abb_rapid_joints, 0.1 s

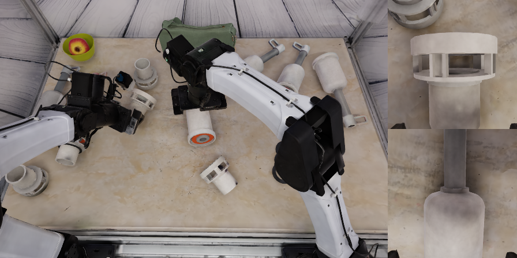R joints 41 132 123 -70 6 31, 386 2 102, 21 3 -98, 16 -99 0, 85. L joints -9 94 50 -9 12 13, 389 208 69, 55 -29 -78, -46 -89 1, 79. Camera 5 1 695, 47 2 -88, 1 -100 -1
T_ROB_R: MoveAbsJ [41.3,132.4,122.8,-70.4,6.4,30.8], vmax, fine, tool0;
T_ROB_R: g_MoveTo 85.0;
T_ROB_L: MoveAbsJ [-9.1,94.1,49.7,-9.1,11.7,13.3], vmax, fine, tool0;
T_ROB_L: g_MoveTo 79.3;

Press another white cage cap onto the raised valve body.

T_ROB_R: MoveAbsJ [40.5,134.3,117.3,-61.8,6.1,31.1], vmax, fine, tool0;
T_ROB_R: g_MoveTo 85.6;
T_ROB_L: MoveAbsJ [-10.5,102.1,50.9,-0.9,10.2,12.2], vmax, fine, tool0;
T_ROB_L: g_MoveTo 79.0;
